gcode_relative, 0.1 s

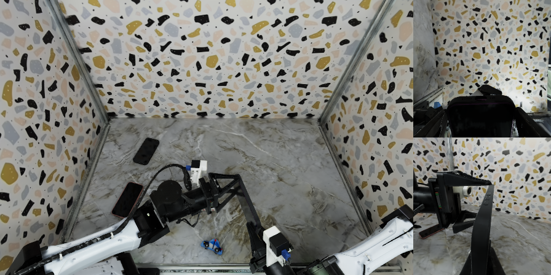R 71 -65 300, 91 41 2, 41 -91 4, 14. L 174 -20 320, 37 -93 3, -3 2 100, 74. Camera -138 62 889, 65 -1 -76, 0 -100 1

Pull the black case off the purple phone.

T1 G91 G1 X0.0 Y0.0 Z0.0 A0.0 B0.0 C0.0 S0.0
T2 G91 G1 X-0.9 Y1.4 Z-3.2 A0.0 B0.0 C0.0 S63.6
